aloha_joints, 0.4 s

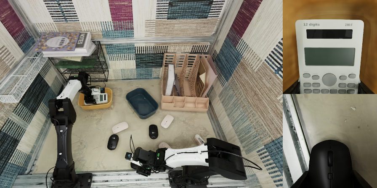R joints 76 74 27 -17 2 1, 70 -52 25, 12 41 -90, 96 -28 1, 61. L joints 0 143 130 -66 13 84, 529 274 50, 17 -21 -96, -98 -12 -15, 78. Camera -115 -65 875, 63 -1 -78, -3 -100 -1
[0.002, 2.499, 2.268, -1.151, 0.222, 1.463, 0.84, 1.328, 1.299, 0.464, -0.292, 0.027, 0.020, 0.66]

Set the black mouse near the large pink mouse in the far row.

[-0.003, 2.528, 2.249, -1.107, 0.225, 1.483, 0.47, 1.331, 1.167, 0.629, -0.576, 0.027, 0.023, 0.22]
